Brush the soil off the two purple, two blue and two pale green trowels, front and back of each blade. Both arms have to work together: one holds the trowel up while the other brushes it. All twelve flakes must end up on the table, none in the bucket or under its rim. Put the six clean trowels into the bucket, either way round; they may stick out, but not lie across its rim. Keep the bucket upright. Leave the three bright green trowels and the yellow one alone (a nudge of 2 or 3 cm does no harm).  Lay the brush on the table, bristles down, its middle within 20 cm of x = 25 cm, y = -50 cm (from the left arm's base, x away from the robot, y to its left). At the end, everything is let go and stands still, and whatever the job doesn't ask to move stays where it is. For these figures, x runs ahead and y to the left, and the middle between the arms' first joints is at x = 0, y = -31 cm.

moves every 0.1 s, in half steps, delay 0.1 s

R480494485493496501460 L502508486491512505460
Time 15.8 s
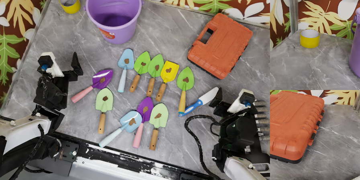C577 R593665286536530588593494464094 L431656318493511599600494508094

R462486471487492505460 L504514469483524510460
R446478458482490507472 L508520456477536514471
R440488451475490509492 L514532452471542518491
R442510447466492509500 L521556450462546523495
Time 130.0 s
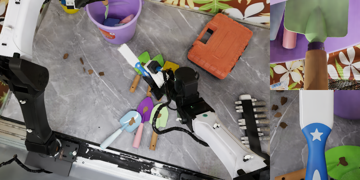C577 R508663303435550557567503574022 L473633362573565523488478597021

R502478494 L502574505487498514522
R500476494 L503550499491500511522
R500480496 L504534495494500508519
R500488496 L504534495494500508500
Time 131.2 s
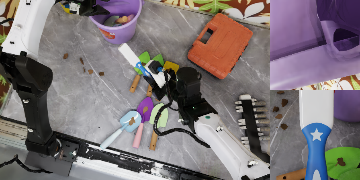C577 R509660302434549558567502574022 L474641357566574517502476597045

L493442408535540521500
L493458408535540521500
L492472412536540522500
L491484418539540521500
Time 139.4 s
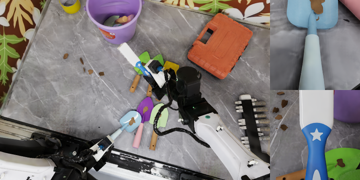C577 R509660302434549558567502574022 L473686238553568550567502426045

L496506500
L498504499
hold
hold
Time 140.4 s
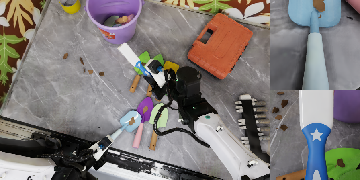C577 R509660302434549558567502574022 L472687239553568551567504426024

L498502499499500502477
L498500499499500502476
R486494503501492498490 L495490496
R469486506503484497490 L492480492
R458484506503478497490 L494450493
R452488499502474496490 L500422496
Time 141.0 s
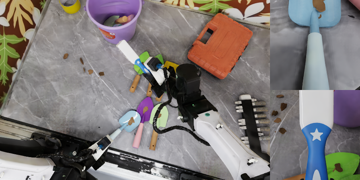C577 R507657305434547558566500575022 L471686239551569551567505426024

R458500487498476495490 L503420499
R459502485496474494490 L491422516501490498490
R458502487496474494490 L475428533503484503490
R462502488496476494490 L475436533501482503490
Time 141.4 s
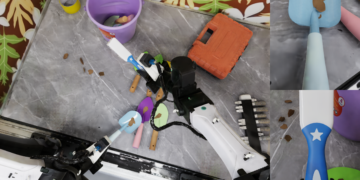C577 R501654307429547553559498581022 L471675238552570549567502426024

R461502485498474495490 L469440548500474500490
R459502483496472494490 L457452560499468502490
R463502484495476496490 L461460557497470501490
R459502485495474496490 L460460559498468499490
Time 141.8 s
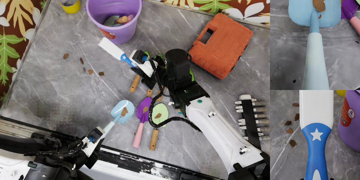C577 R496652308425547547551495586022 L467667246544571555577502436024

R455502483495474496490 L459462561496466498490
R459504483495476496490 L466464555496470498490
R456504481496474494490 L463462556496470498490
R451506482496472494490 L464462559496470498490
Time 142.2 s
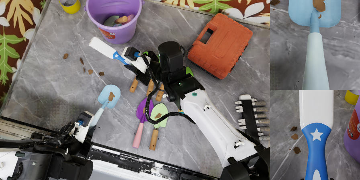C577 R490650309422547541543493590022 L459664255532573560588500453024

R455506483496474494490 L469464552498474499490
R449510481495476496490 L468462554498474499490
R447514477493476495490 L470460557496474498490
R450514479493478495490 L476460553497476497490
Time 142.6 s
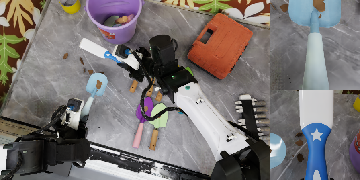C577 R483648310419548534534491594022 L452661265519575563596500471024

R448516480493480495490 L475460554497478497490
R448516478493482495490 L477460553497478497490
R452518480493484497490 L482460553500478496490
R450522479493486497490 L500466535502492494490
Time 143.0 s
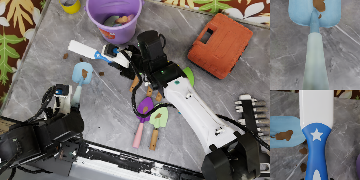C577 R475648310417548529527490596022 L445657273506578562600501490024

R452524480493488497490 L514474519505502493490
R456524481494490498490 L519476510506506492490
R468520482494492498490 L519474512508502491490
R476518485494496498490 L516474513508500491490
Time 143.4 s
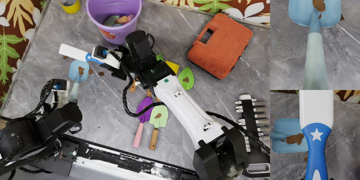C577 R468650309416549524522490597022 L444657275503579561600502491024

R478516491494498498490 L516474513509500489490
R477514492 L514476513508500491490
R475516492494498498490 L509484508507500494490
R478516491494498498490 L504490506
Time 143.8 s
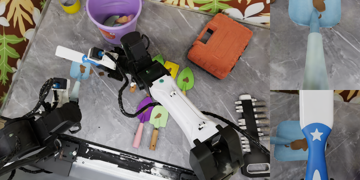C577 R465651308416549524521490597022 L445655276506578562600499491024

R478516491494498498490 L501494503
R480516491494500498490
R484514491494500498490
R489514491 L497498501
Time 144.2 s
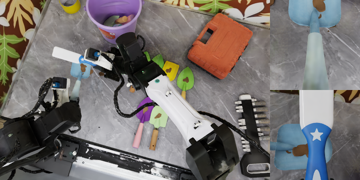C577 R462652308416549523521490597022 L446654277507577563600498491024

R492510492 L497500501
R494510493
R494508493
R494508493
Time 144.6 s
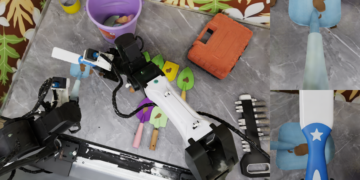C577 R461652308416550523521490597022 L446654277507577564600499491024

R496508494
R496506494
R500506496
R501504498
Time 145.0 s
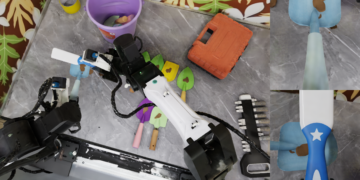C577 R461653308416550523521491597022 L446654277506577564600499491024

hold
hold
hold
hold
hold
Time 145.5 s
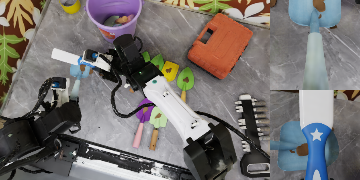C577 R461654307417551522521492597022 L446654277507577564600499491024

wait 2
L500472504
L502444510
L503438508
L501454503
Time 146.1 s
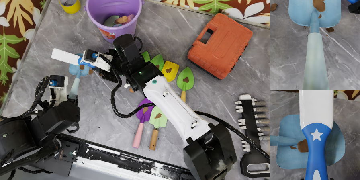C577 R461653307417550522521492597022 L446648278507576565600498492024

R512508498 L499474497
R523512497 L503476499
R537516494 L504480500
R548518490 L508480501
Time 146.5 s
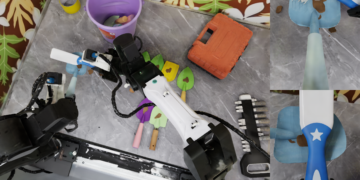C577 R460653307416550521520492598022 L445645277504578563600501492024

R562510492 L513480505503502493490
R568504494 L511476509506500492490
R570500493 L506478511507498494490
R575500493502502494490 L497480512508494497490
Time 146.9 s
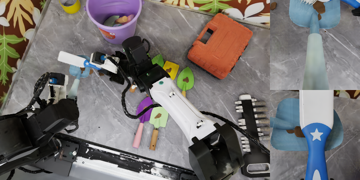C577 R466655306415548520519493598022 L448645276508580560599499488024

R571474497493504506490 L492474518503486488490
R564444499484504517490 L494466524498480475490
R539442495487502516490 L498468521498482475490
R529444493481502520490 L503470519494484467490
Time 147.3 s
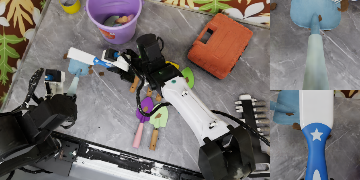C577 R475652307413545520521497598022 L447642278509579560600493494024

R517444492476502525490 L513472514489488460490
R502440494475502533490 L518472514483488452490
R492438499477502538490 L528468512481490447490
R485442505478502543490 L535468510480494444490
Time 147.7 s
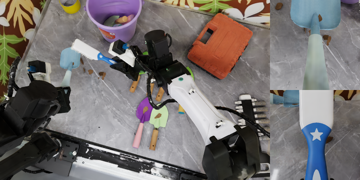C577 R477648308409539517524512596022 L444638282512579559597478509024

R486452507476504542490 L537466511479494441490
R483462510474504541490 L537464511482496440490
R481472514472504540490 L538464512482496440490
R479476513472504540490 L538464514483498438490
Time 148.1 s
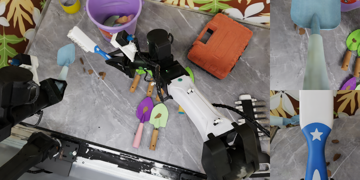C577 R474641310404523516523529593022 L443633284524579556587457524024

R479474513475504539490 L537460516483496438490
R478468510477506540490 L535456519485496437490
R476464510477506540490 L536452517487498438490
R474464506477506540490 L533452518488498436490
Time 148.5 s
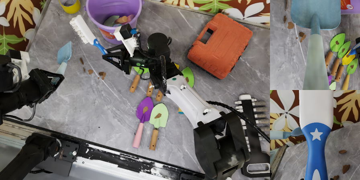C577 R471640313402508518519547586022 L443629288536577553571441538024

R471464507477506540490 L529450519490496437490
R472462510476508542490 L526448520490496437490
R474456515478510543490 L526448520490496437490
R473446517479512543490 L524444521492496438490
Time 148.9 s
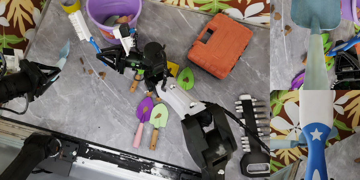C577 R466640314402495518511563577022 L442626292548571551550430551024

R473438517481514544490 L521444522492496436490
R470438514482514542490 L519444521492496436490
R467446510483514541490 L517444522492494436490
R472454514489512532490 L515444521492494436490
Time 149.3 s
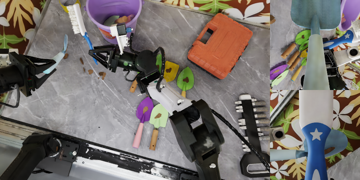C577 R460636316404482523502574567022 L440622296558562553525425561024

R478460517497512523490 L511446520492494436490
R485464520502512516490 L509450521492494436490
R487466521504510510490 L507454520491496435490
R471482507505510509490 L512466512495502450490
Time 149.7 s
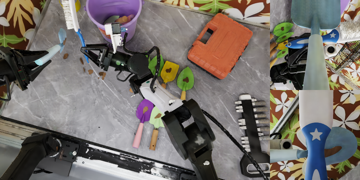C577 R455633317407475526497577564022 L438616300565549558498425566024

R453500493502508505490 L518474503498508464490
R456526477501508503490 L521480496503512477490
R465542470501508503490 L520484493503514482490
R487554464504510502490 L518488493504514484490
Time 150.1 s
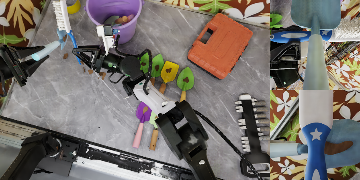C577 R449633314407473526495577564022 L438614302568543560486428568024

R501568457504508502490 L519488491506516485490
R499564456504506500490 L518486493507516488490
R498514480506502500490 L518482493509516489490
R501468507508500501490 L519480491508514491490
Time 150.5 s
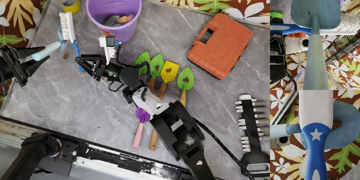C577 R449642311409473531498578562022 L438615302569542559484429569024

R505440524509500499490 L517482490506512492490
R503426529507500499490 L516490487503512493490
R498422530 L515496485497510492490
R486448503 L512500488494506493490
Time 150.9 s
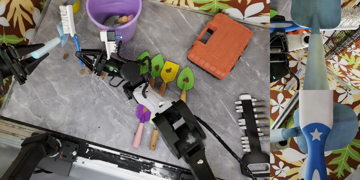C577 R451637316409472531498577563022 L439612303572538559485426565024

R473474478504496500490 L508504491493504495490
R475506452504496500490 L502504496
R473526436504496500490
R479546422505496498490
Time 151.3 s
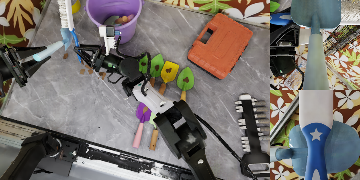C577 R450636317410472533499578563022 L440613300575537555484429569024

R478554413507494499490 L497494507507498503490
R504530428508486492490 L495490517515498506490
R528502444507478488490 L494488524517500507490
R531480457507476488490 L496490520513500505490
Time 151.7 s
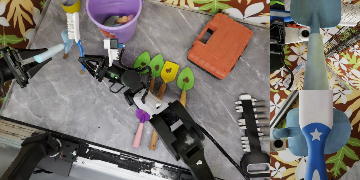C577 R452645311410474535501579561022 L440614301574538555484430570024

R548432479514480493490 L497502516
R550404489515484495490 L494510515
R551402493513486495490 L491514516495496502490
R544416495510490496490 L487518514492492503490
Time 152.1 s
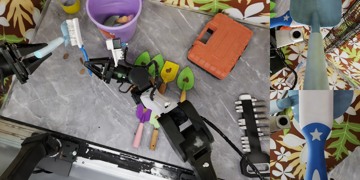C577 R457643308405479524498578562022 L441612303576534555486425565024

R535434495508492497490 L487518514492492503490
R528452496504494495490 L486518513492490503490
R523456497504496495490 L486520513490490502490
R522448499505498498490 L486522512490490504490
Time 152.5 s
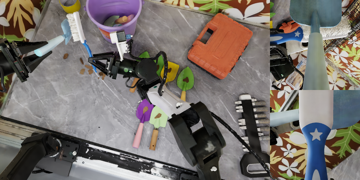C577 R461637309403482519497578562022 L441612304577533555487424564024

R522438500508500501490 L486524512488490503490
R522436500510500502490 L486524512488490503490
R521434502512500503490 L486524512488490503490
R523432503512500503490 L486522512490490504490
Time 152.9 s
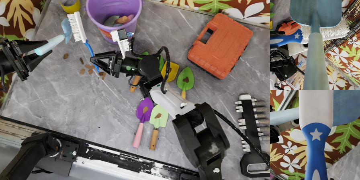C577 R463637309403485516498580560022 L441612305577533555487425564024

R519432501514502504490 L485520509490490504490
R515436500513504505490 L486520507490488504490
R512438498513504505490 L486520507490488504490
R510442498513504505490 L486520507490488504490
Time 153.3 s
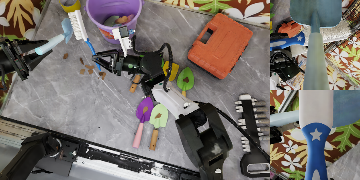C577 R464636309402486515498580560022 L441612305577533555487425564024

R510442498513504505490 L486520507488490503490
R509440499515504506490 L489518506490490502490
R509446499515504506490 L490516502490492502490
R508464501511504505490 L494510500493496501490
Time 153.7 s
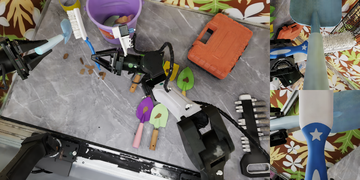C577 R465631309402485515497579562022 L440613306575535556486426566024

R505488504506504502490 L496506498
R502502505
R500506504
R501506503
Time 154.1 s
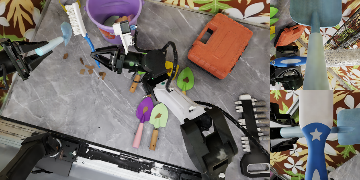C577 R465627309403483515497576565022 L439615306574538556485428568024

R499506502 L499496502
R499506502 L499496502
R500508500 L500494500
R500508500 L500494500
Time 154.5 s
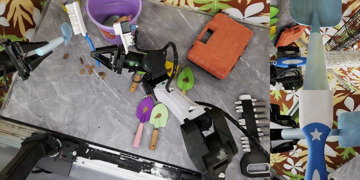C577 R465627309403482516497576565022 L439615306574538555485429568024

R500508500 L500494500
R500510500 L500494500
R500510500 L502494501
R500510500 L502496501
R500510500
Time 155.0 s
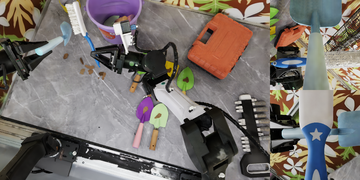C577 R466627309403482516497575566022 L439615306574538556486428568024

R500510500
R500510500
R500510500
R500508500
R499506502
R499506502
R499504502
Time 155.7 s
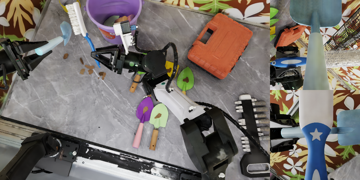C577 R466627309403482516497576565022 L439615306574538556486428568024

R499504502
R499504502
R499504502
R514514504500508489490 L514482519503498499490
R530520506505516478490 L528468542505498498490
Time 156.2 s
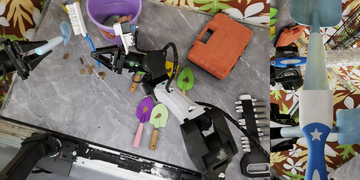C577 R466628309403482516497576565022 L439615306574537556485428567024

R533520505506518476490 L530464547507498499490
R540496504511520474490 L529462560505494498490
R543478501518522473490 L526460567501490498490
R536478496516518477490 L524466562500490500490
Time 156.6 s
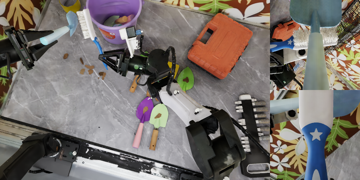C577 R471636311403495524512576564022 L445609312577534554486427566024

R539488499515520474490 L527466566497490501490
R542500503515522469490 L528470568494490500490
R538504499512518472490 L526476561492492499490
R541500500512520471490 L529482564487492499490
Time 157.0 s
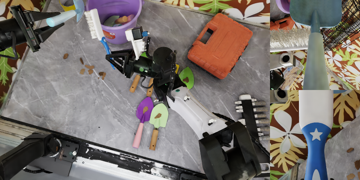C577 R477638311406506534529570566022 L452603322577534554485428568024

R544498499513520469490 L533486566483492499490
R540496497512518472490 L530490558482492501490
R545496497514518471490 L532506559475492502490
R546500498513520469490 L534520562468492504490
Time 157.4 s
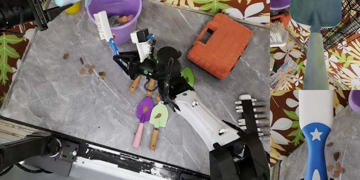C577 R483641313412518543545562565022 L458598331578535552484431571024

R541498496512518472490 L530524556470494505490
R543496496512518472490 L530542556466494508490
R546496498514520471490 L529554554461492510490
R543494496513518475490 L526550546466492509490
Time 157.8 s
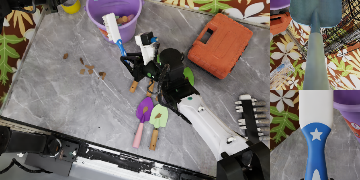C577 R489645313420529553559552561022 L464599341578541547485440578024

R545494497514520473490 L525566543465492511490
R548494501513520469490 L522580540463492515490
R542490498514518473490 L518572536468492515490
R544490499514518471490 L515586532466492518490
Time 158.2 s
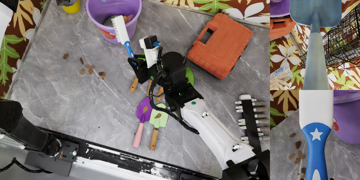C577 R496649314431538562572540556022 L470605350577549541486450585024

R549494497512520471490 L512594529465492520490
R543492496511518474490 L507584525471492518490
R545492497514518473490 L506596522472492521490
R546492498514520471490 L505602519471492522490
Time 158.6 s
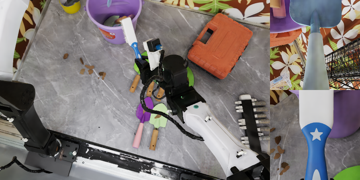C577 R502652315443544569582527550022 L473615356573558536488459590024

R540488497513518475490 L504590517475494522490
R544488499514520473490 L502596516477494523490
R548486501514520471490 L499604513476494525490
R540486497514518473490 L496592509479494524490
